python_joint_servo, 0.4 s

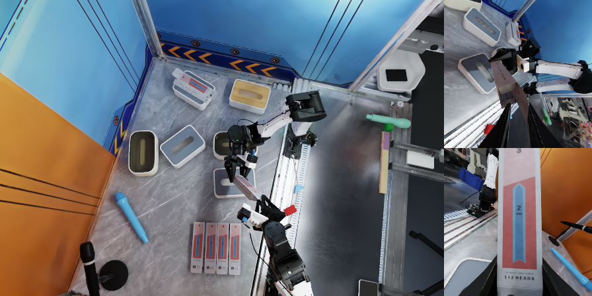R joints 25 92 34 44 -73 -42, 234 -25 169, -12 99 -8, 86 15 48, 48. L joints -54 50 60 -40 12 -48, 139 54 300, 34 -81 -49, -38 -59 71, 25. Camera 250 190 1299, 6 -28 -96, -98 -20 0
right.servo_j([0.430, 1.614, 0.591, 0.764, -1.266, -0.739])
right.gripper.move(0.048)
left.servo_j([-0.943, 0.865, 1.053, -0.702, 0.205, -0.846])
left.gripper.move(0.025)

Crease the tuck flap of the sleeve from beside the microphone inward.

right.servo_j([0.430, 1.614, 0.591, 0.764, -1.264, -0.739])
right.gripper.move(0.037)
left.servo_j([-0.941, 0.856, 1.071, -0.699, 0.202, -0.837])
left.gripper.move(0.024)
